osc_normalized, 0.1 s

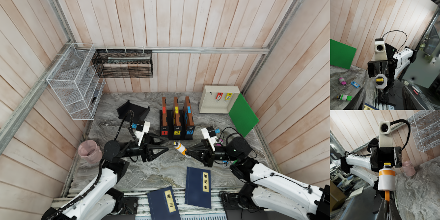R 144 -20 293, 5 100 7, 88 -1 -47, 5. L 160 72 332, 3 -98 19, -90 6 43, 52. Camera -106 90 878, 62 -3 -78, -4 -100 1

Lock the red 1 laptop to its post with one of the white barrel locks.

[-0.002, 0.008, 0.004, 0.007, 0.004, 0.001, 1.00, 0.000, -0.001, -0.005, 0.010, 0.005, 0.006, -0.12]
